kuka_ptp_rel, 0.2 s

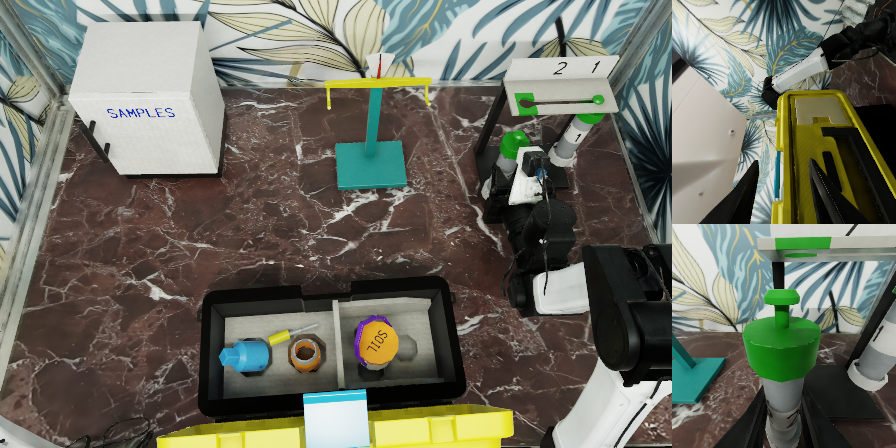R joints 0 112 36 68 -3 0, 475 -295 99, 99 5 -15, 5 -100 -1, 32. L joints -128 65 21 60 -67 116, -38 1 269, 48 -87 9, 20 1 -98, 51. Camera -3 -2 843, 45 0 -89, -1 -100 0

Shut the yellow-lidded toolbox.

R: PTP_REL {A1 -0.55, A2 1.82, A3 2.96, A4 -0.50, A5 -0.57, A6 0.02}
R: GRIP(15.3)
L: GRIP(28.7)
